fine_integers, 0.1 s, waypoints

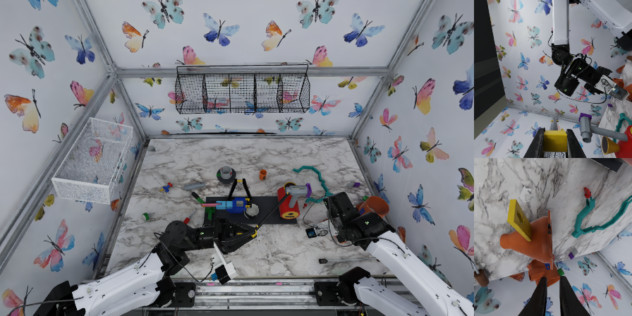R 204 -296 137, 49 -27 -83, 86 30 41, 16. L 101 23 304, 2 -98 21, -8 -21 -97, 22. Camera -114 60 881, 63 0 -77, -1 -100 0
20439,-29644,13709,15745,20071,1254,1638,10072,2308,30405,1033,-19462,24078,2173

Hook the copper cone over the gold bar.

20570,-29200,13370,15338,20595,1230,1670,10057,2389,30493,1061,-19455,24085,1070
